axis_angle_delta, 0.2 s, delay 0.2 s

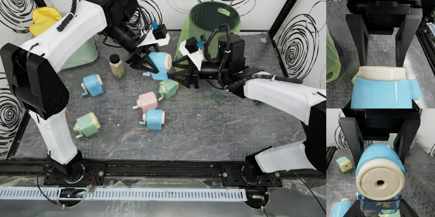R 292 -33 215, 22 94 -26, 97 -24 -3, 53. L 305 22 231, -18 -71 -68, -98 21 4, 57. Camera -129 -1 703, 49 0 -87, 1 -100 0

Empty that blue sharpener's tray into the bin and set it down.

right position: -1.2 -3.7 1.4; rotation: -0.71 -0.37 -0.60 1.0; gripper: 5.0
left position: 0.1 0.1 0.0; rotation: 0.42 -0.52 0.74 0.5; gripper: 4.0
